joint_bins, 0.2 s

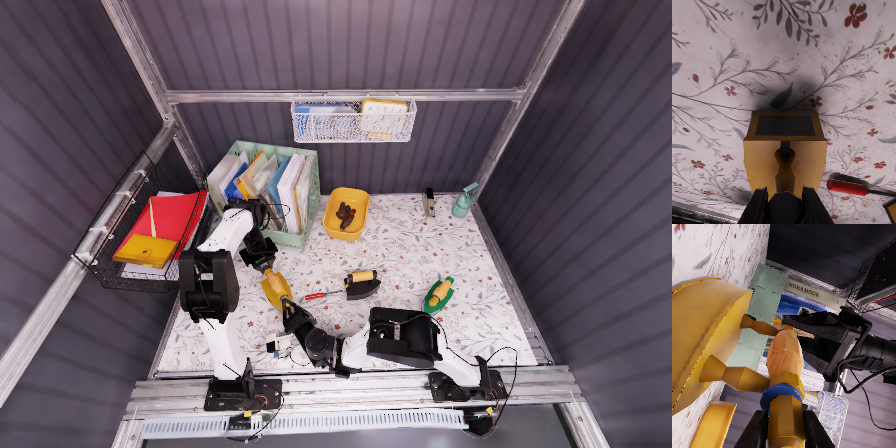R joints 80 134 62 72 46 -112, 217 191 101, 84 55 -1, -19 30 94, 19. L joints -3 112 94 -79 5 -35, 339 270 103, -15 -9 -98, 54 -84 -1, 20. Camera -118 57 883, 63 -2 -78, -4 -100 0

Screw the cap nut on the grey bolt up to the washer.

128 127 128 127 128 129 37 129 129 130 128 128 129 29
